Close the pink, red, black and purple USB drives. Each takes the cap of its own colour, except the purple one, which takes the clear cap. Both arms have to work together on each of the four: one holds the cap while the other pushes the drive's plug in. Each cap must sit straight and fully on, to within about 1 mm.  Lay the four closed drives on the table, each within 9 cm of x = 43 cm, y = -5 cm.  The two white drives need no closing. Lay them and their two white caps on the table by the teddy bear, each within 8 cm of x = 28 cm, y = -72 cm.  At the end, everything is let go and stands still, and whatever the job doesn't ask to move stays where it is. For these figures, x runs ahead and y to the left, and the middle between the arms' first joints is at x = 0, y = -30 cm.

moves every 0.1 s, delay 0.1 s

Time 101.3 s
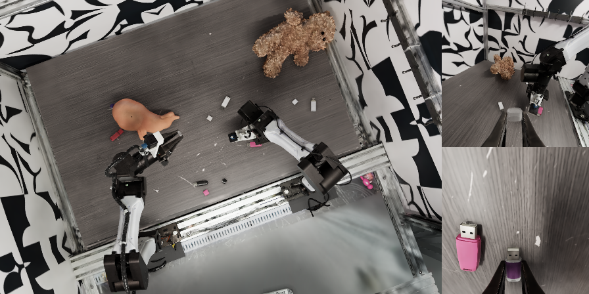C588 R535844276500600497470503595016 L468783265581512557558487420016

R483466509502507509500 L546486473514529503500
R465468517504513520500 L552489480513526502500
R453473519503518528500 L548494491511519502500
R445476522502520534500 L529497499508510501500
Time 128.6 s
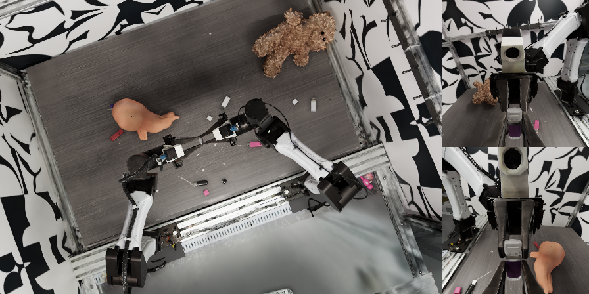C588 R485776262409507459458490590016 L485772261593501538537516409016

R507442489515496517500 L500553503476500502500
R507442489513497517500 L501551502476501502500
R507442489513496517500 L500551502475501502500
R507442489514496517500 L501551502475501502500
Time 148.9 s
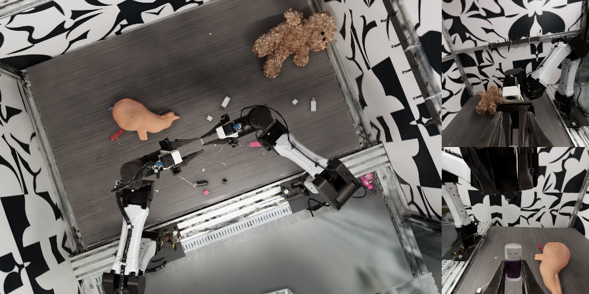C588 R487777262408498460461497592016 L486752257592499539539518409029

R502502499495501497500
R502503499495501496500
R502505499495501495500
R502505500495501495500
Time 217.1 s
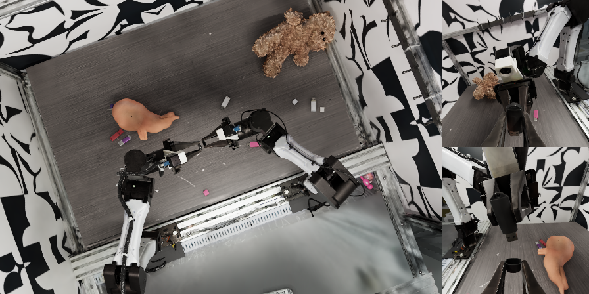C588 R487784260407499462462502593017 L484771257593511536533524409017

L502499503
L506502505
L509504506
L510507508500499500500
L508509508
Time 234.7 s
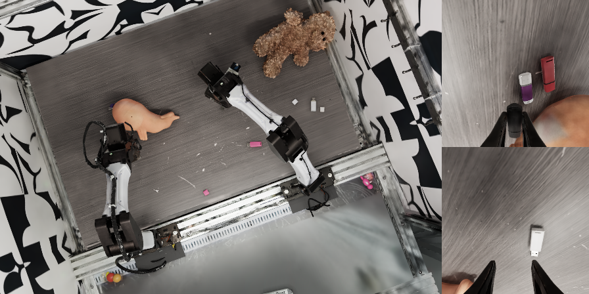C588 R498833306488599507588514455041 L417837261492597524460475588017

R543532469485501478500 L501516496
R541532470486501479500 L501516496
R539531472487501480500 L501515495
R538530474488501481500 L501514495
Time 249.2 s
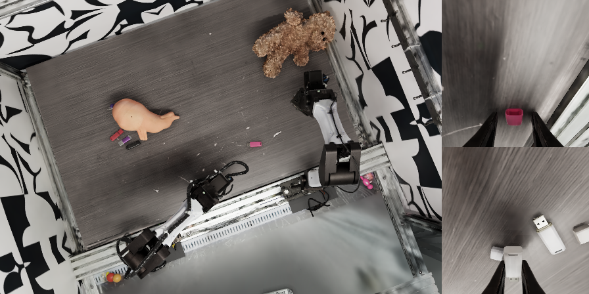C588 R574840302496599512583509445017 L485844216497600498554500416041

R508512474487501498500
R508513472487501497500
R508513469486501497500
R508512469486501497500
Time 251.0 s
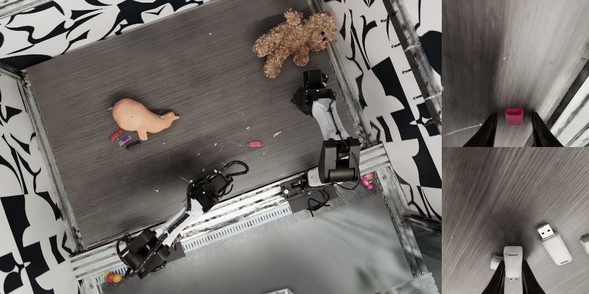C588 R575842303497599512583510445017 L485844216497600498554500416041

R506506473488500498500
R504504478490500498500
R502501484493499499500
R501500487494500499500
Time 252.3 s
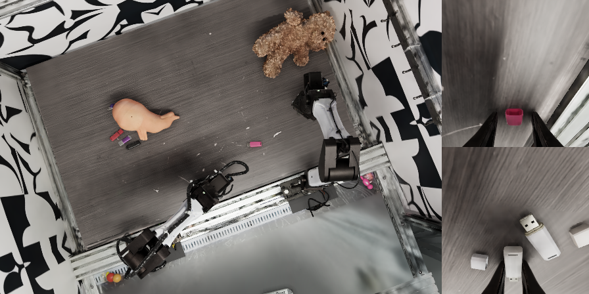C588 R576844298499600505583504444017 L485844216497600498554500416041

R500499491496500500512 L500501500500500500494
R500500491496500500508 L499501500500500501488
R500500491496500500500 L499501500500500501488
R500500491496500500500 L499501500500500501488
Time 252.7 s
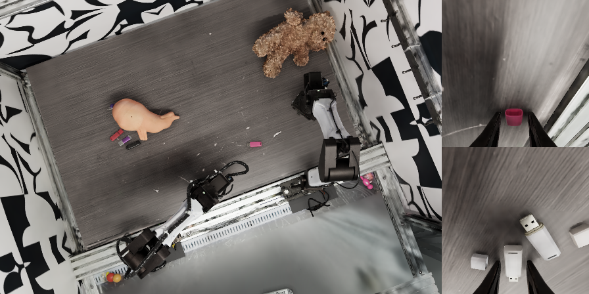C588 R576844298499600505583504444029 L486844216497600498554500416029

R500500491496500500500 L499501500500500501488
R500499491496500500500 L499501500500500501488
R500499492496500500500 L499501500500500501489
R500499494497500500500 L499501500500500501494
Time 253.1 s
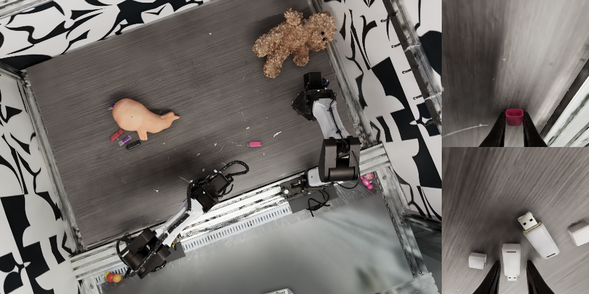C588 R576844297499600504583503444029 L486844216497600498554500416019

R500499495 L499501500500500501494
R500488497 L499490500500500501494
R500477497 L499479500500500501504
R492470497499501500513 L504469507501497496500
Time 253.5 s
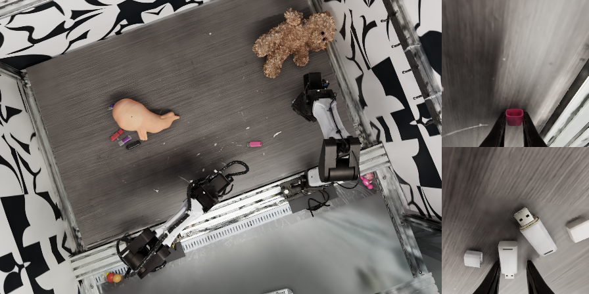C588 R576844296499600501583502444029 L485843216496600497554500416019

R484464500501503500513 L511461515502494490500
R467467494502508500507 L518459530505488479500
R452471487501511500500 L523459541506484471500
R445478478500515500500 L525461550509482465500
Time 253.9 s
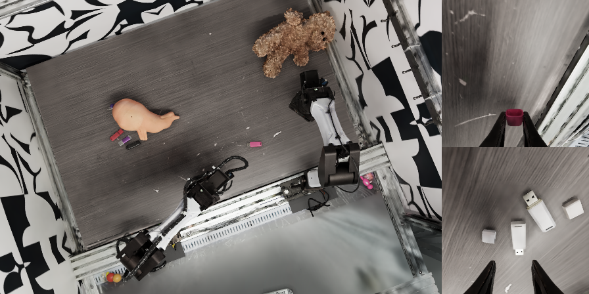C588 R571836295499600501582501442041 L487836220504600498559496420019

R446481475500518500500 L528459556511483461500
R449484472501521500500 L527453562515485458500
R451486470501523500500 L522448565518486457500
R454490465501523500500 L513442564521489458500
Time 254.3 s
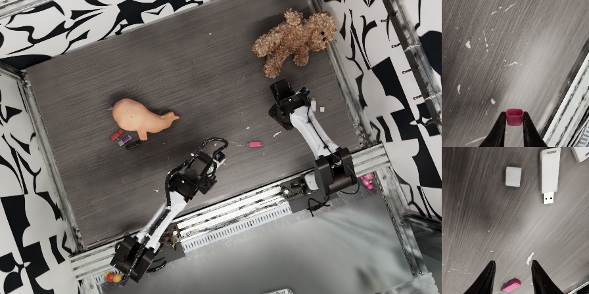C588 R553833287500600501576500435041 L490829236535593510571481432019

R457493461501524500500 L506437562524491459500
R461498456501524500500 L498430559528494461500
R465502453500524500500 L491424555531496462500
R474508460501522500500 L483419546534499466500
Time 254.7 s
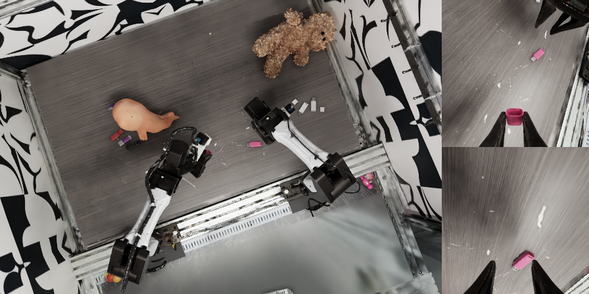C588 R538833273501600501565500424041 L488818254560573533572468438019

R480511470502520501500 L476415539537501469500
R489507485502515502500 L469413526540504474500
R493501495502511502500 L464412517543506477500
R495497501502507502500 L467420504541507484500
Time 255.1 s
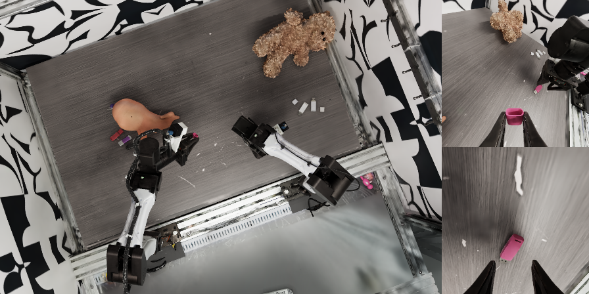C588 R533837263502600500553499415041 L476803266573543553568467434019

R497496500502504502500 L472428495539508489500
R498496499 L487444490529508494500
R499496498 L497457490522507497500
R499496498 L502468491515506499500
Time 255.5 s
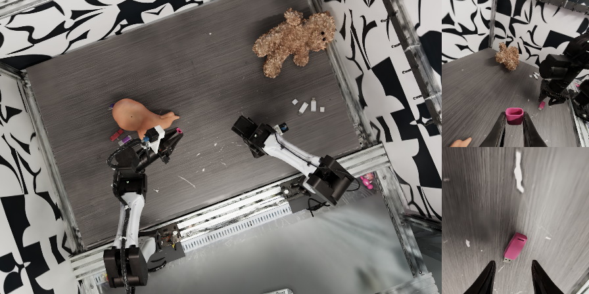C588 R532837264501600501549500413041 L467791268577520560563479426019

R500496498 L501475493511504500500
R500496498 L501479494509503500500
R500496498 L500479495509502500500
R500496498 L500480495509501500500
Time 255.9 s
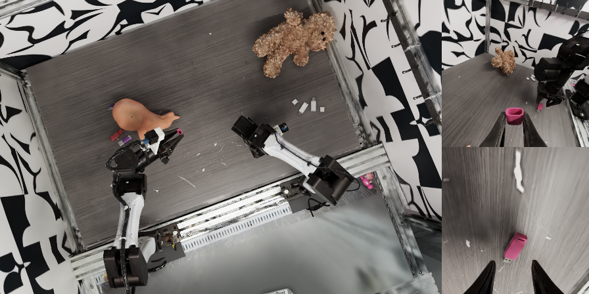C588 R532837264501600501549500413041 L468788267579517558561481423019

R500496498 L499480496509501500500
R499496498 L499480496508501500500
R500498498 L499481496508501500500
R501499498 L499481496508501500500
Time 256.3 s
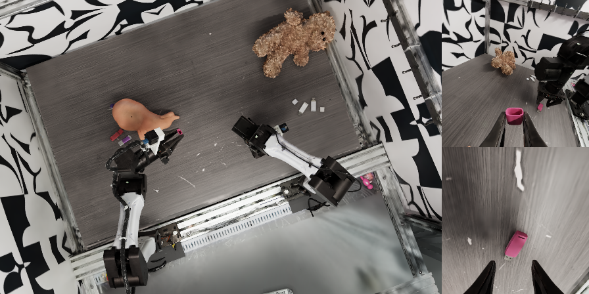C588 R532836264500600502549502413041 L468788267580516558560482422019

R501500498 L499481496508501500500
L499481496508500500500
L499481496508500500500
L499483496507500500500
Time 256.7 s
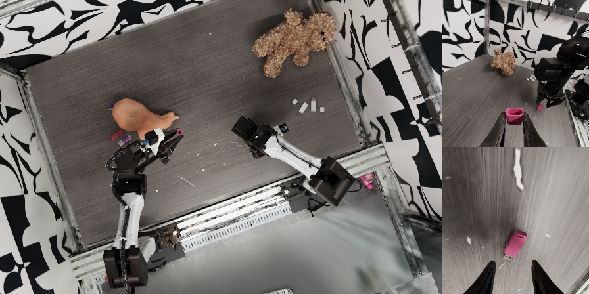C588 R532836264500600502549502413041 L468787267580515558560483422019

L499487497506500500500
L499489497505500500500
L499489497504500500500
L499490497504500500500
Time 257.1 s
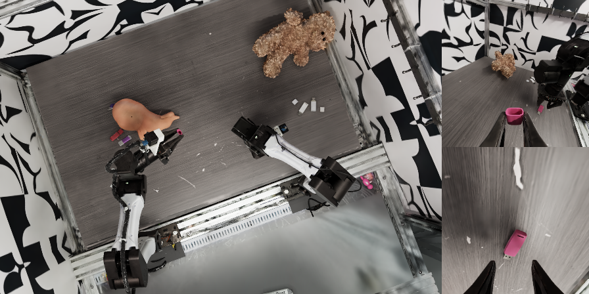C588 R531836263500600502549502413041 L468786267580514559560484422019

L499490497504500500500
L499490497504500500500
L499490497504500500500
L499490497504500500500
L499491497504500500500
L499494498
L499497499
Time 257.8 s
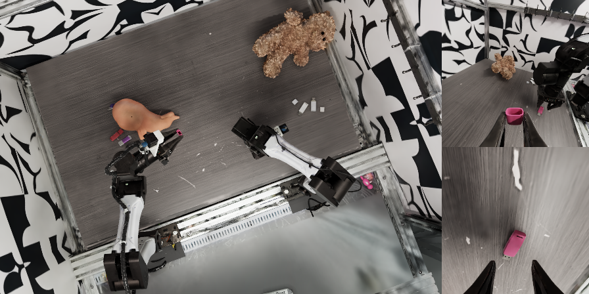C588 R532836263500600502549502413041 L468784267580513559560486421019

hold
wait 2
R500507501
R500512501500501500500
R499513502
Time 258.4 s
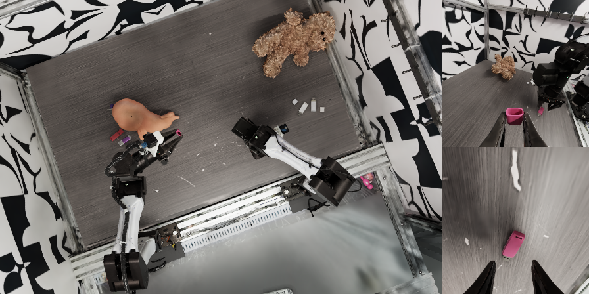C588 R532837263501600502549501413041 L468783266580512559560487421019

R497513504
R495513505
R496514504
R496514504
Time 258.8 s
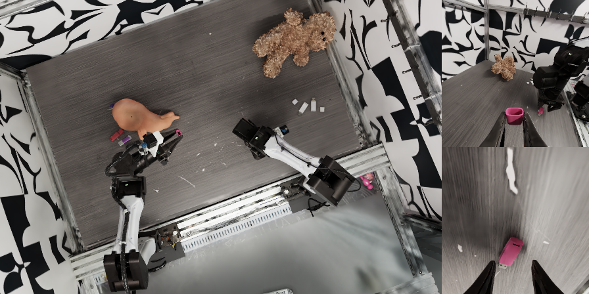C588 R533840263501600502548501413041 L467783266580512559560487421019

R496513504
R496512504
R496511504
R496510504
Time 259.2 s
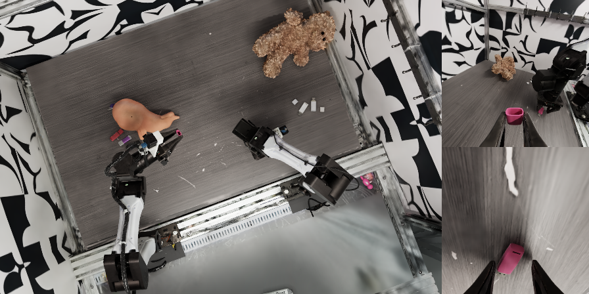C588 R533842263501600502548501412041 L467783266580512559560487421019

R497508504
R497507504
R497505503
R498505503
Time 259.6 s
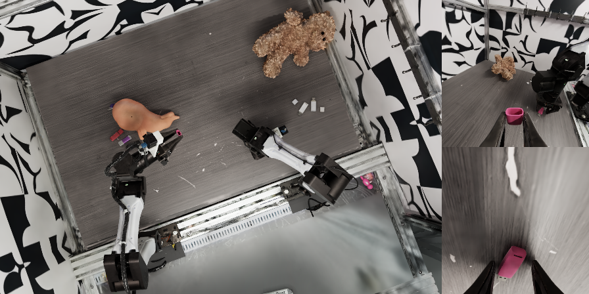C588 R532843263500600502548501412041 L467783266580512559560487421019

R498505503
R498505503
R498505503
R498505503
R498505503
R498504502
R499502502
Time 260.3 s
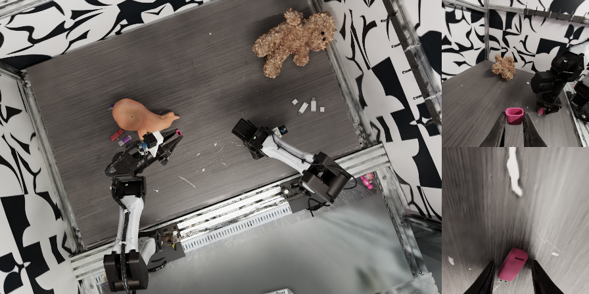C588 R532844263501600502548501412041 L467783266580512559560487421019

R499502502
R499502502500501500494
R499502502500501500494
R499502501500501500488
R500501500499500500488
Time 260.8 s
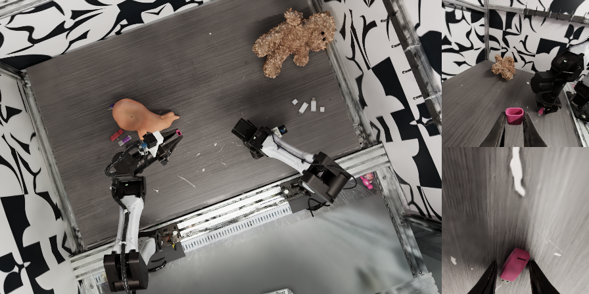C588 R532844263501600503548502412034 L467783266580512559560487421019

R500501500499500500488
R500501500499500500488
R500501500499500500488
R500501500499500500490
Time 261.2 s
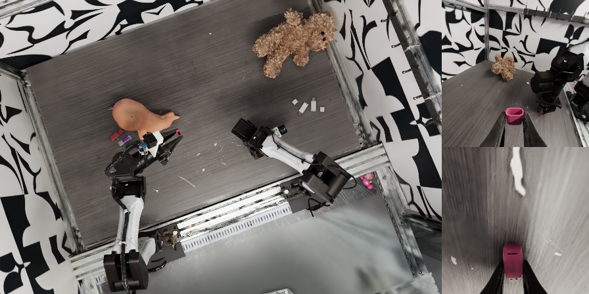C588 R532844263501600502548502412019 L467783266580512559560487421019

R500501500499500500494
R500501500499500500494
R500501500499500500494
R500501499499500500504
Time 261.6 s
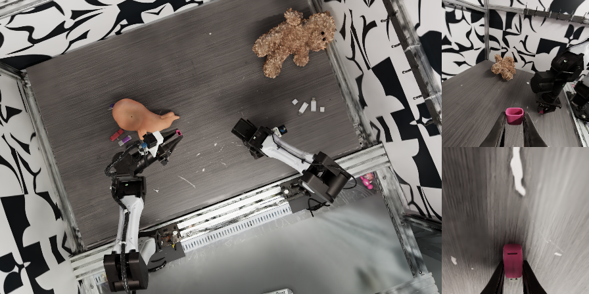C588 R532844263501600502548502412019 L467783266580512559560487421019

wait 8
R499490499 L509502494503506500500
R499479499 L518505487507512500500
R493469501499496504500 L536507479511520500500
R485462503500491508500 L550509474514525500500
R475460504500482516500 L553505481512521500500
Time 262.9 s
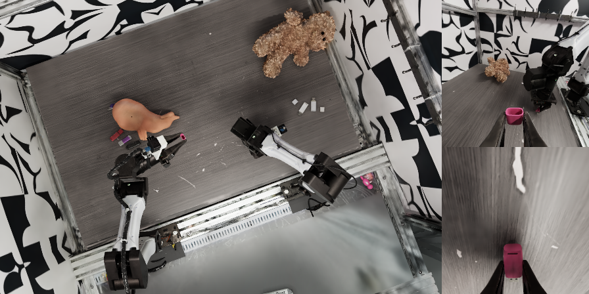C588 R531841264500600502549501413019 L473784263586508551551493414019

R469461504501475521500 L547499490509515500500
R465464504502469525500 L527496499506507500500
R462465504505466527500 L513496504504502500500
R458464507509465529500 L504496508503499500500
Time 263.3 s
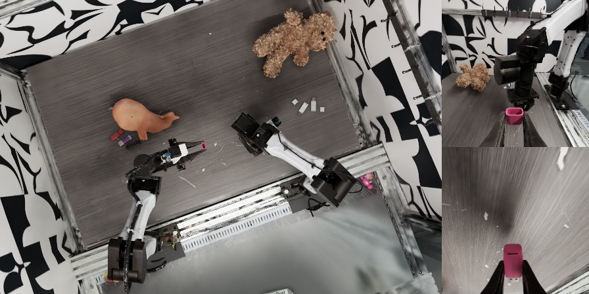C588 R524832265484599500565510425019 L487786257594505535535499406019

R456462509512464531500 L502497508
R456458510515464531500 L501498508
R456456511517464532500 L501498508
R457453511520465532500 L502498508
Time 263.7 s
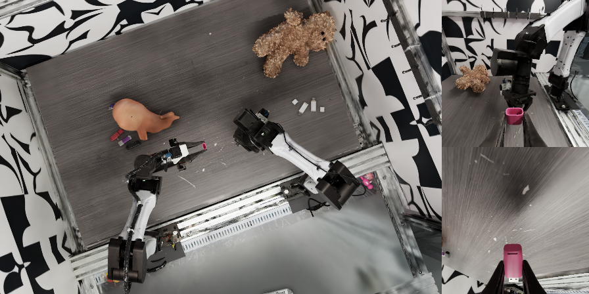C588 R516827266463593496581530450019 L487785257594505535535500406019

R459451510522465533500 L502498508
R461448510525466533500 L502499508
R463446509527467533500 L501498508
R466446507529467532500 L501499508
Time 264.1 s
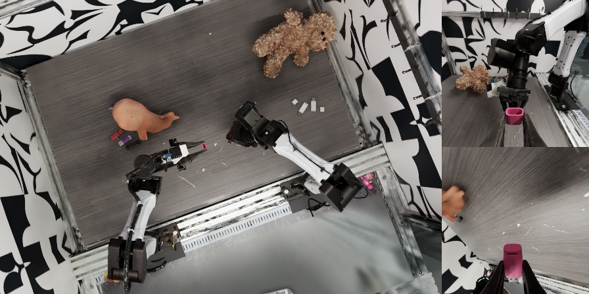C588 R507819268443582495581555481019 L487785257594505535535500406019

R468446505530468531500 L501499508
R472446504531469531500 L502498508
R474446503533469531500 L502499508
R477445501534470531500 L502499508
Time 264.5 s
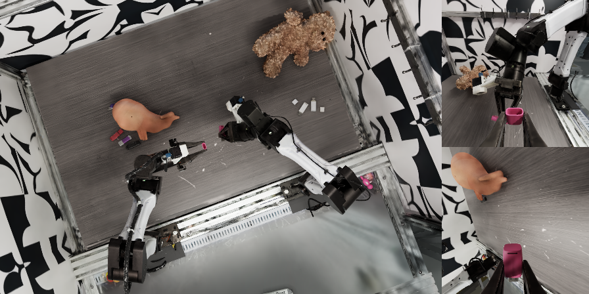C588 R500810270427568493567573516018 L487785257594505535535500406019

R480446498535471530500 L501499508
R483446496536472530500 L501499508
R485446495538472530500 L501499508
R487446494539473530500 L502499508
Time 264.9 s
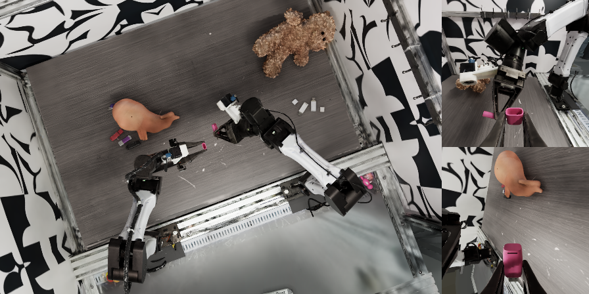C588 R496801271416553489542576549019 L487785257594505535535501406019

R489445492540474529500 L502499508
R491446490540475529500 L501499507
R494446488541476529500 L501499506
R496448487542477529500 L501499506
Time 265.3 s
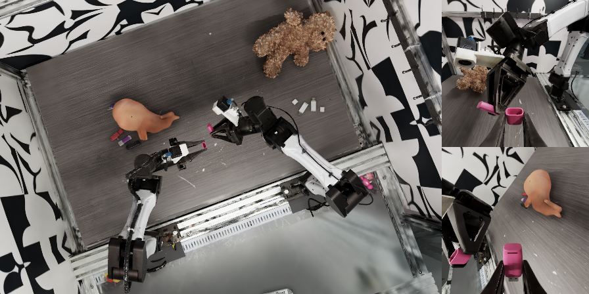C588 R493792270409538484513563577019 L487785258594505535535501406019

R498449486542477529500 L501499506
R499450484543478529500 L501499506
R501452483543479529500 L501500505
R502454480544480529500 L501500503
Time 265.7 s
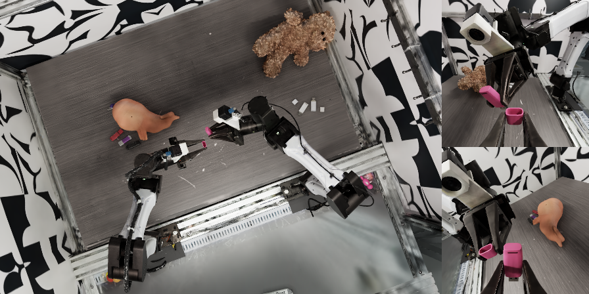C588 R491784268406525477486535593019 L487785259593505536536501407019

R502455478544480529500
R499460478540483527500
R497465477535485524500
R498472481525489518500
